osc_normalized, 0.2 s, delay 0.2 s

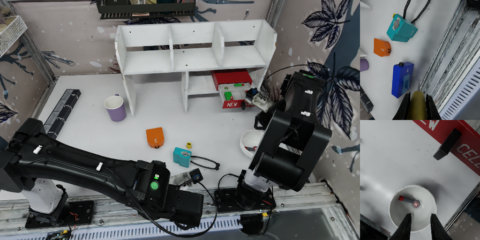R 213 -389 145, 32 17 -93, 61 -79 6, 25. L 13 -33 137, 53 -7 -85, -80 -35 -48, 19. Camera -227 -69 712, 65 -5 -76, -8 -100 -1

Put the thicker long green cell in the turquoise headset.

[0.134, -0.007, 0.098, 0.051, -0.091, -0.180, 0.49, 0.000, 0.000, 0.000, 0.000, 0.000, 0.000, 1.00]
